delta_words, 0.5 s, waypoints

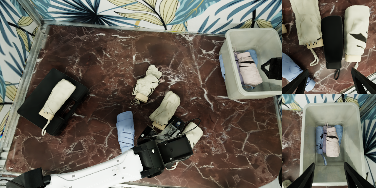R 458 555 290, -2 85 53, 100 0 4, 64. L 72 676 45, 19 95 26, 77 2 -64, 93. Camera 764, 0 95 32, 100 0 0

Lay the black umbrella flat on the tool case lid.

R down 3 away 1 tipaway 0 open 1 L right 3 down 6 near 1 tipaway 0 open 1
